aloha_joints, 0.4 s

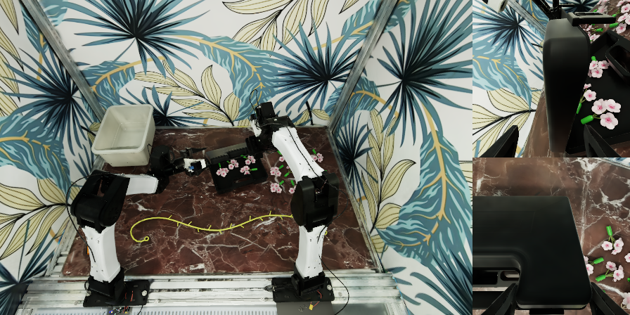R joints 14 115 111 -60 -1 -3, 470 -181 177, 40 12 -91, 30 -96 0, 71. L joints -18 118 62 43 42 59, 465 35 128, 48 -86 -18, -64 -20 -75, 66. Camera -99 -74 880, 60 -2 -80, -2 -100 1
[-0.317, 2.060, 1.079, 0.754, 0.725, 1.028, 0.71, 0.248, 2.001, 1.931, -1.051, -0.013, -0.047, 0.75]

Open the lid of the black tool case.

[-0.361, 2.140, 1.188, 0.721, 0.677, 1.012, 0.67, 0.248, 2.001, 1.931, -1.051, -0.013, -0.048, 0.70]
